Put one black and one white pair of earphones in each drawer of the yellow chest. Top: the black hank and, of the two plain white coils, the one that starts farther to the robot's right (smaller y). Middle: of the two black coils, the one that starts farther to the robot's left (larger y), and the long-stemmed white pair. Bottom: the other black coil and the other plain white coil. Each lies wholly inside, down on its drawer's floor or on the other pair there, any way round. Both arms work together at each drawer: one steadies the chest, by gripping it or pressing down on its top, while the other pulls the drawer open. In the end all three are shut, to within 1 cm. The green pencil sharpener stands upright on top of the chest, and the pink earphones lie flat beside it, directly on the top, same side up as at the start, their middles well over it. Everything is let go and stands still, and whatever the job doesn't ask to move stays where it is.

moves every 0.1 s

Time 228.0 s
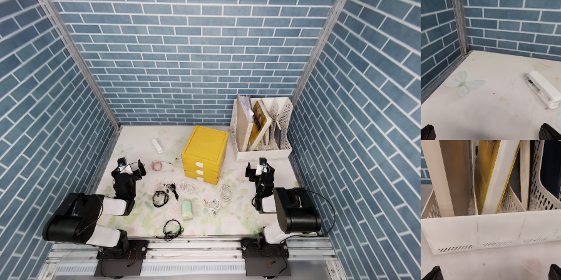C550 R563699375509521597600496492091 L396695370468517593595502532090

R493499492494504501500 L511503496493499497492
R487499484487508503500 L522505492486499495492
R482495476482511505500 L531505488481498492486
R485499473478515506500 L531510485476495491490
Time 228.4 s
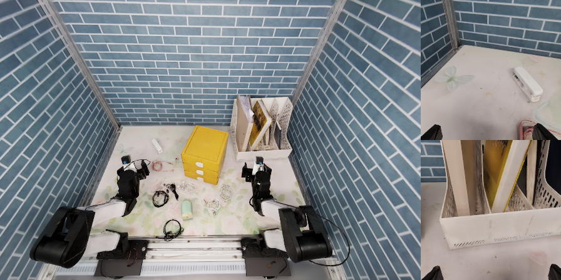C550 R556693371510528596600498490091 L405691369472525593596498529076

R491511468471517506500 L528524479470493491485
R494522462467518506500 L526532473466492492489
R496523458466519506500 L524531468466491493484
R495520455468519507500 L524526466468491493489
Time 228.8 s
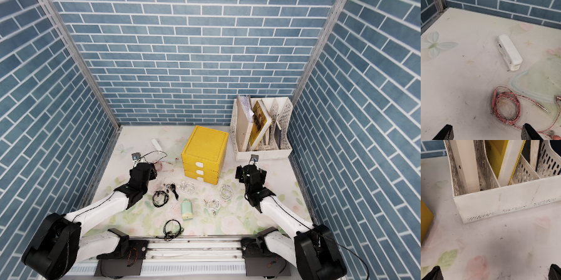C550 R549694364516553584598503480091 L418694365476551583595496531056

R494516454471519507500 L525524465469490493483
R493514454473518508500 L525525464470490494488
R499513463479515505500 L514520469477491497494
R497512465481515505500 L514518469478492496500
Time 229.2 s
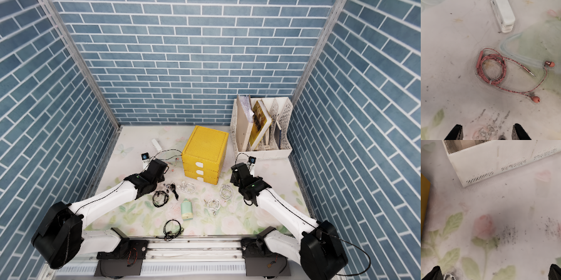C550 R544697353519572567595505468091 L429699358477571566593497536042

R492511465481514506500 L519517468478492495500
R489506472485512505500 L521513474481494495500
R484506471485512507500 L524514472481494494500
R481508469484513508500 L524515470480493494500
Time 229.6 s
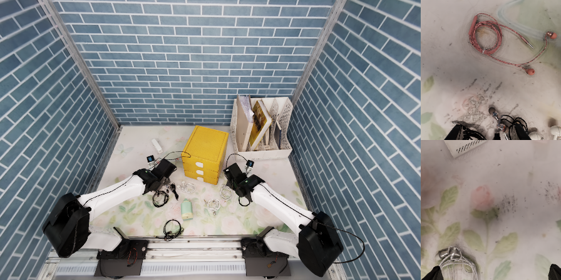C550 R538699346519583553591505458091 L437702352480583552591497540042

R481507472485512507500 L523513472482494494500
R478508472485513508500 L524514472481494494500
R474509471484514509500 L524515471480494494500
R475508474486512508500 L522513474481495495500
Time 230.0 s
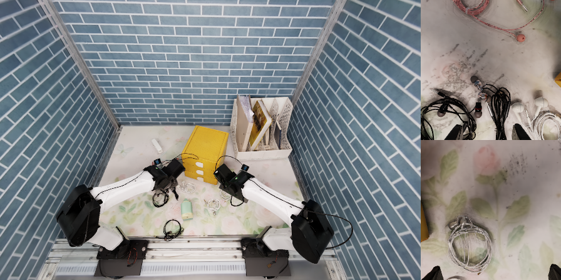C550 R529703339516591539586507449091 L447705346486591538590496544042

R473509474486513508500 L520513474481495494500
R471509474485513508500 L517513474480494494500
R472508476486512507500 L515511477481495495500
R471509477486513508500 L511510480481496495500
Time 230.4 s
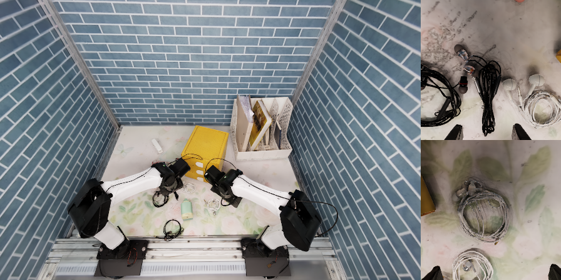C550 R518706333510596526580508440091 L454709342492597523588496548042

R472508479486513508500 L506508482482496495500
R473508480487512507500 L503507484483497496500
R483505485490509504500 L499505487487497498500
R486504486491508504500 L496503490490498500500
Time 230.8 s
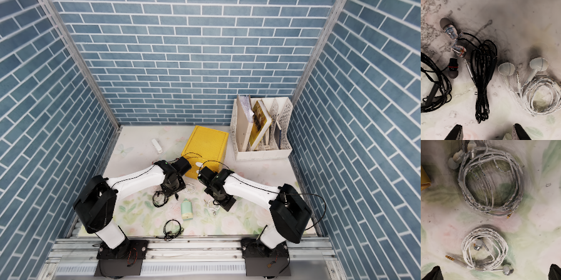C550 R510709329504599514573507432091 L457711339498599512587495550042

R487503489491508504500 L494501491493498502500
R486503490491508504500 L494500493495498503500
R487503491492507504500 L493500494495499503500
R489502491493506503500 L493501495495499503500
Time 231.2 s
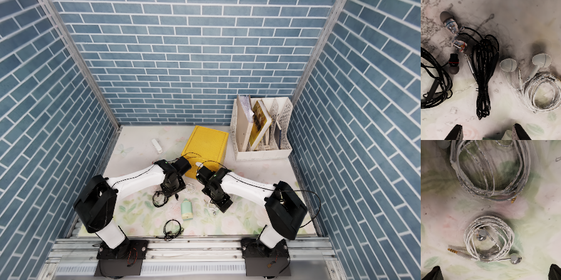C550 R507710327500600508568506427091 L458711339499599510587496550042

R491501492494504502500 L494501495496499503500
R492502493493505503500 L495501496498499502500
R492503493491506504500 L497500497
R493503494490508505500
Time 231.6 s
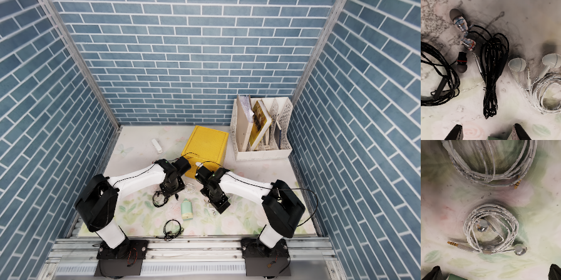C550 R503712325495600501564504424091 L456711338496600507586500551042

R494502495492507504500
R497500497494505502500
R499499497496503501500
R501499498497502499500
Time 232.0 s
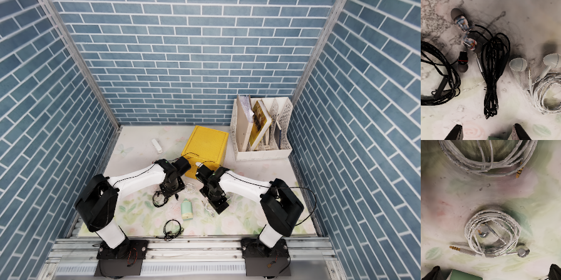C550 R501712325491600497561503421091 L456711337496600507586500551042

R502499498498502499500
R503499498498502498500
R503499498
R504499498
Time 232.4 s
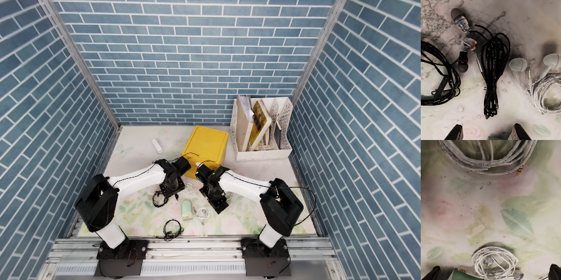C550 R501712325490599496560503420091 L456711337496600506586500551042

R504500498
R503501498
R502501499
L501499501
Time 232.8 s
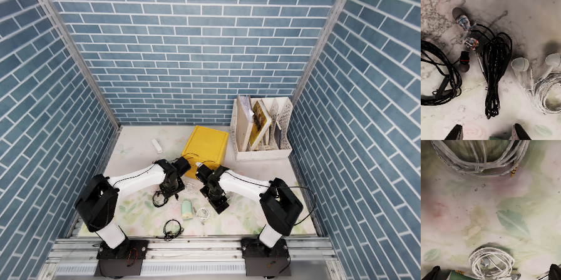C550 R502712324492600495560501420091 L456711337496600506586500551042

L501499502
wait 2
R488497492499502502493 L499509506
R475494484498505504493 L497519510
R468498479497508505500 L496527512499500501500
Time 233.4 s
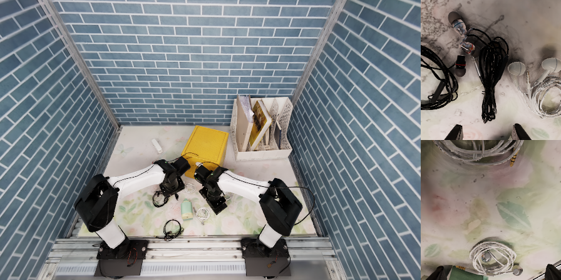C550 R499711322490599494558501418085 L456713339497600508585498552042

R466504476496509506500 L496532512497501503500
R477506485497508505500 L498530508497502503500
R486504493498506504500 L499526505498502502500
R493503498500504503500 L499521503
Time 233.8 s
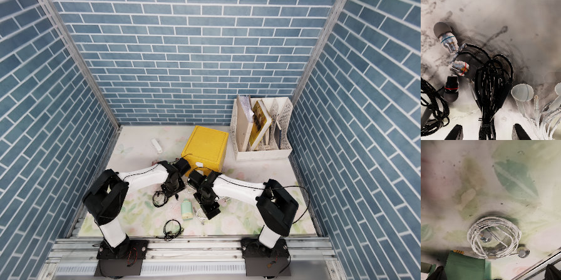C550 R492712318487599492552500415085 L455720341496600506585500552042

R496503498 L499519502
R497503497 L498518501
R498503496 L498517500
R499502496 L498515500
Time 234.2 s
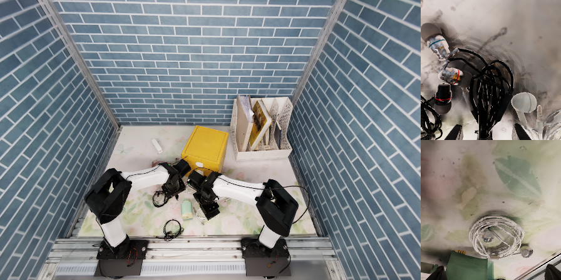C550 R492713318486599493551501414085 L456723341497600507585499552042

R499501498 L498514500498502502500
L497512499498501502460
L497511499498501502460
L497510498497501502481
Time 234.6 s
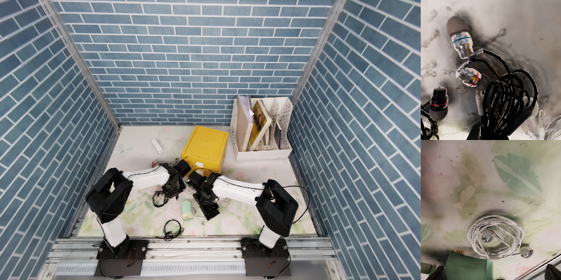C550 R491713317485599493551501414085 L456724341497600507585499552012

L497510499498501502489
L497510499498501502490
L497510499498501502490
L497500499498501502490
L497492498498501502490
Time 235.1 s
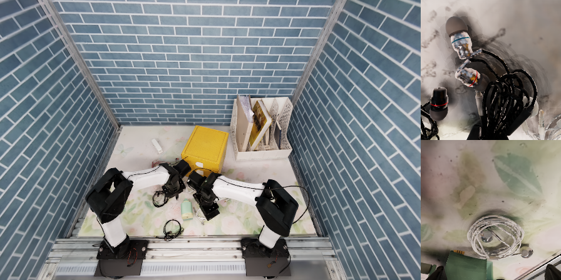C550 R491713317485599493551501414085 L456724341496600507586499551011

L497490499498501502490
L497485499
L499482500
L499481501
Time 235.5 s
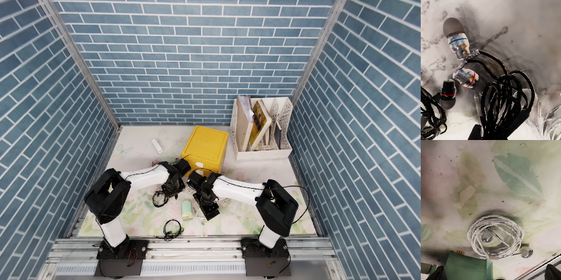C550 R491713317485599493551501414085 L455721341496600506586501551010

L499483501
L498485500
L498486499
L498486500
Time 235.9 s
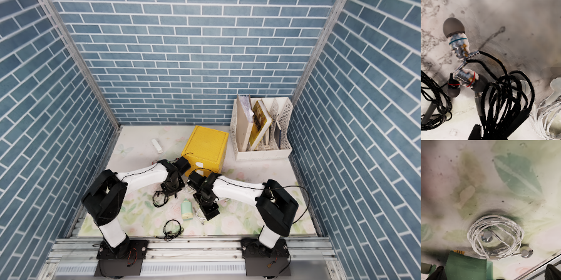C550 R491713317485599493551501414085 L455717341495600506586501551010

L499486501
L499489501
L499492501
L499494501
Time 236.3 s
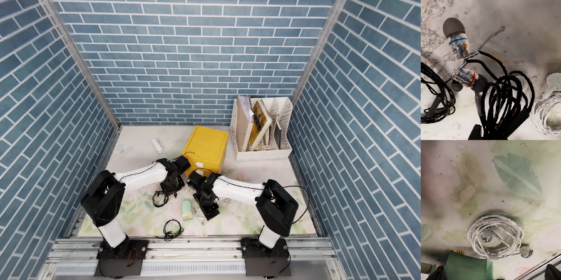C550 R491713317485599493551501414085 L455715341495600506586501551010

L499495501
L500495502
L500495502
L500495502
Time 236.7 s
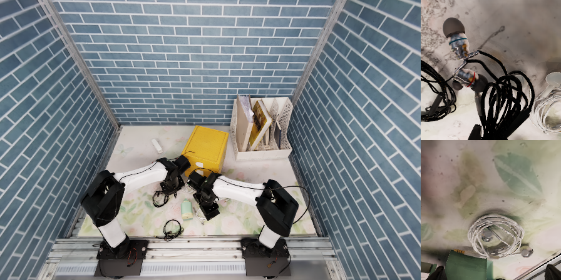C550 R491713317485599493551501414085 L455714341495600505586501551010

L499497501
hold
hold
hold
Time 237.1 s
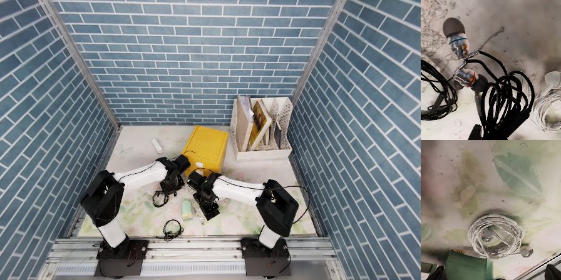C550 R491713317485599493551501414085 L455714341495600505586502551010

hold
hold
R500507499 L486499500500503499491
R499513499499499499500 L471498499501507499491
R498517499 L463499498500508499491
